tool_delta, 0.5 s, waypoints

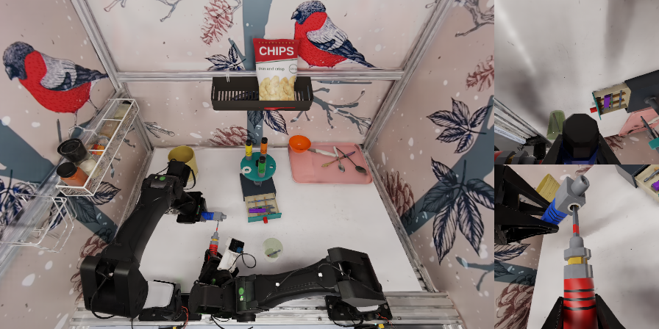R -112 731 252, -38 41 83, 75 66 2, 26. L -151 713 378, 39 92 11, 13 -18 98, 26. Camera 885, 0 76 65, 100 0 0

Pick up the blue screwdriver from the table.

R505501498477499474474 L495497486503532498474
